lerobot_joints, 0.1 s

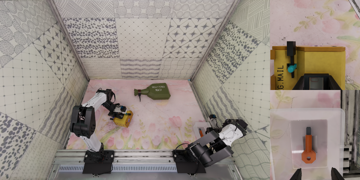R joints -64 66 45 -59 -13 -62, 124 -470 96, 29 -6 -96, -3 -100 5, 43. L joints -8 99 70 -71 37 105, 249 165 111, -23 -60 -77, -94 35 1, 34. Camera -128 62 882, 63 0 -77, 0 -100 0
{"right_j1.pos": -63.9, "right_j2.pos": 65.7, "right_j3.pos": 44.9, "right_j4.pos": -58.6, "right_j5.pos": -13.0, "right_j6.pos": -62.2, "right_grip.pos": 47, "left_j1.pos": -8.4, "left_j2.pos": 98.8, "left_j3.pos": 70.0, "left_j4.pos": -71.1, "left_j5.pos": 37.4, "left_j6.pos": 105.2, "left_grip.pos": 37}

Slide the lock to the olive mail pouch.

{"right_j1.pos": -60.9, "right_j2.pos": 64.4, "right_j3.pos": 50.9, "right_j4.pos": -68.0, "right_j5.pos": -13.4, "right_j6.pos": -58.9, "right_grip.pos": 46, "left_j1.pos": -8.3, "left_j2.pos": 96.8, "left_j3.pos": 70.9, "left_j4.pos": -72.9, "left_j5.pos": 37.4, "left_j6.pos": 104.8, "left_grip.pos": 0}
